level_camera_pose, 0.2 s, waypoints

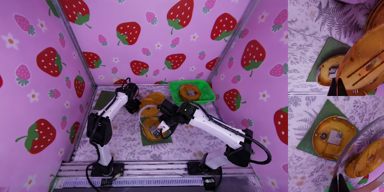R 116 661 326, -24 94 23, -68 -34 65, 3. L -47 726 465, 32 95 8, 75 -30 59, 2. Camera 874, 0 77 64, 100 0 0
R529665331476594523432466565003 L488682366532595508575470559002

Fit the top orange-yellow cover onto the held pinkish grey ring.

R529665331476594523432466565001 L491679357538592513575461553000
